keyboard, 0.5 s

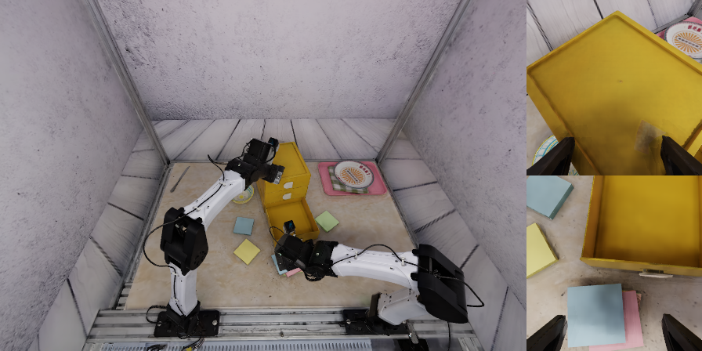R 102 793 332, -16 83 53, 95 -2 32, 86. L 32 643 601, 38 65 66, 87 0 -49, 78. Camera 884, 0 75 66, 100 0 0

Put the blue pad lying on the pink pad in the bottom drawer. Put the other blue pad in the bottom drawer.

R> a18 r7 s4 k6 q2 l2 L> a67 f54 s94 k17 q8 j7 z9
